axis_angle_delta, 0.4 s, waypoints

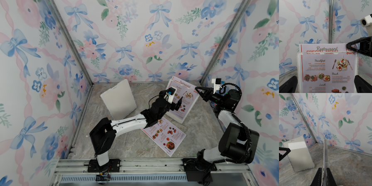R 388 -313 310, 66 75 2, 70 -60 -37, 8. L 332 -147 320, 76 -65 -2, -65 -76 0, 92. Camera -116 64 885, 64 1 -77, -1 -100 -2

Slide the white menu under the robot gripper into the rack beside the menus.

right position: -0.2 0.2 0.0; rotation: 0.76 0.36 0.54 0.6; gripper: 4.7
left position: 0.0 0.0 0.1; rotation: -0.86 -0.51 0.03 0.2; gripper: 9.2
